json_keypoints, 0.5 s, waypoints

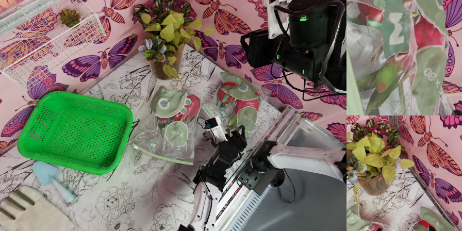R 263 -372 414, 75 -42 -52, -49 -87 1, 36. L 148 -317 88, 16 -94 -29, -44 -33 83, 59. Camera 163 7 749, 27 -29 -92, -73 -69 1
{"right": {"points": [173.3, -321.8, 475.8, 276.6, -347.7, 413.8, 249.3, -396.7, 414.1]}, "left": {"points": [129.5, -204.0, 123.3, 130.7, -330.3, 120.9, 165.7, -303.9, 55.0]}}

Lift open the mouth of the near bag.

{"right": {"points": [174.0, -321.0, 476.3, 276.8, -348.4, 414.3, 249.6, -396.3, 414.9]}, "left": {"points": [120.3, -213.6, 177.9, 121.7, -339.9, 172.2, 156.1, -311.1, 105.7]}}
